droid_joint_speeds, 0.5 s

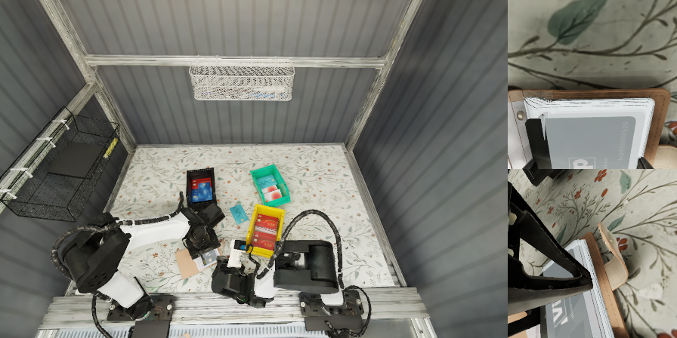R joints 84 111 35 37 42 77, 147 68 24, 72 50 -48, 9 -75 -65, 0. L joints -45 93 48 -42 1 -71, 183 117 22, 2 -5 -100, 44 -90 5, 60. Camera -131 -49 871, 64 -2 -77, -2 -100 0

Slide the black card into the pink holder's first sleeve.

[0.00, 0.00, 0.00, 0.00, 0.00, 0.00, 1.00, 0.00, -0.01, -0.01, 0.02, 0.00, 0.00, 0.47]
